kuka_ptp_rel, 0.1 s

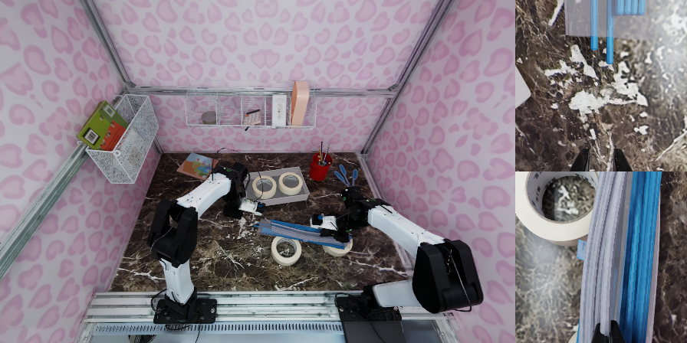R joints 8 81 48 -49 -29 -75, 235 -186 87, 4 50 -87, 100 -8 0, 2. L joints -24 107 84 -65 8 77, 313 137 99, -3 -14 -99, -98 19 1, 18. Camera -104 70 871, 64 -1 -77, -1 -100 0

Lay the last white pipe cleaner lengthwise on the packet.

R: GRIP(14.2)
L: GRIP(18.2)
